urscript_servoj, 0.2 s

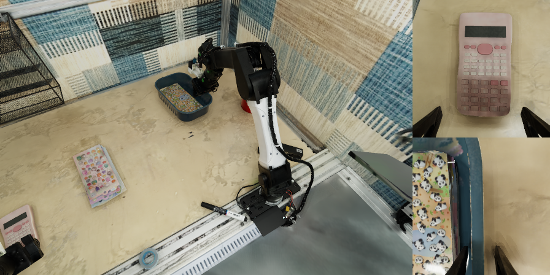R joints -6 129 98 -37 -15 -9, 514 -317 20, 37 22 -90, 13 -98 -18, 33. L joints 42 48 19 -30 19 28, 189 401 42, 56 9 -82, 15 -99 0, 92. Camera -136 7 701, 51 -28 -81, -49 -87 0
servoj([-0.1004, 2.2442, 1.7023, -0.6473, -0.2592, -0.1590]) # right
rq_move(165) # right
servoj([0.7296, 0.8359, 0.3266, -0.5251, 0.3240, 0.4845]) # left
rq_move(7) # left

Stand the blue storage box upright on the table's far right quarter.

servoj([-0.1130, 2.1898, 1.7194, -0.7082, -0.2720, -0.1840]) # right
rq_move(162) # right
servoj([0.7187, 0.9070, 0.2508, -0.3633, 0.3427, 0.4797]) # left
rq_move(6) # left
